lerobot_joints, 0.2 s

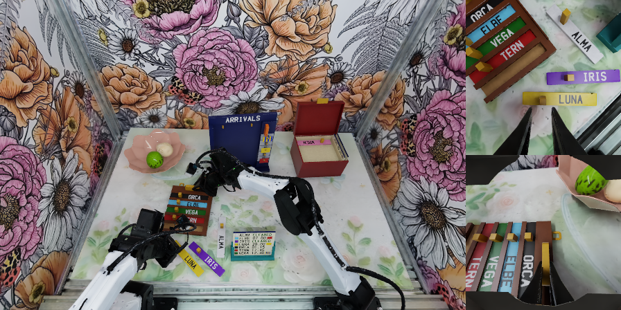R joints 41 149 120 -19 -33 -30, 418 183 33, 8 78 -63, 100 -10 0, 10. L joints -10 48 23 -42 15 31, 172 227 54, 33 -32 -89, -71 -71 0, 26. Camera -140 58 887, 65 -2 -76, -1 -100 2
{"right_j1.pos": 41.3, "right_j2.pos": 149.3, "right_j3.pos": 120.2, "right_j4.pos": -18.5, "right_j5.pos": -32.7, "right_j6.pos": -30.0, "right_grip.pos": 11, "left_j1.pos": -10.2, "left_j2.pos": 47.8, "left_j3.pos": 22.9, "left_j4.pos": -41.8, "left_j5.pos": 15.1, "left_j6.pos": 30.8, "left_grip.pos": 28}

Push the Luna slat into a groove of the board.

{"right_j1.pos": 41.4, "right_j2.pos": 148.8, "right_j3.pos": 119.2, "right_j4.pos": -17.6, "right_j5.pos": -31.7, "right_j6.pos": -28.9, "right_grip.pos": 0, "left_j1.pos": -10.5, "left_j2.pos": 48.2, "left_j3.pos": 22.0, "left_j4.pos": -40.2, "left_j5.pos": 15.3, "left_j6.pos": 30.4, "left_grip.pos": 29}
